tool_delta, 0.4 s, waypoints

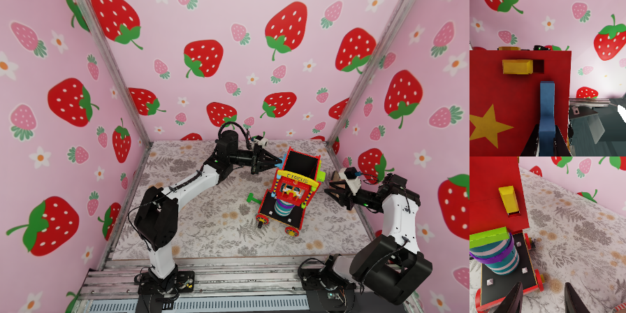R 381 628 403, -65 43 63, 69 -1 72, 41. L 157 510 431, 99 -1 -17, -1 -100 1, 12. Camera 863, 1 74 67, 100 -1 0

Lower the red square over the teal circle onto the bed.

R500500500500500500501 L501480499500501500488
